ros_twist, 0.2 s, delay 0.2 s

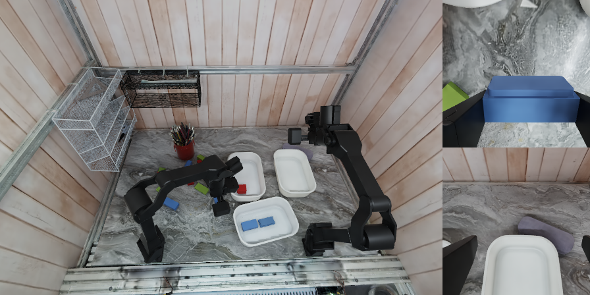R 355 -301 275, 74 0 -67, 0 -100 0, 86. L 177 63 80, -1 1 -100, -97 -23 1, 59. Camera -199 56 875, 64 -2 -77, -3 -100 0

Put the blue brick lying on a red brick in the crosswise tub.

right_twist: {linear: {x: 0.000, y: 0.000, z: 0.000}, angular: {x: 0.00, y: 0.00, z: 0.00}}
right_gripper: {position: 0.086}
left_twist: {linear: {x: -0.117, y: -0.159, z: 0.057}, angular: {x: 0.01, y: 0.01, z: -1.61}}
left_gripper: {position: 0.018}
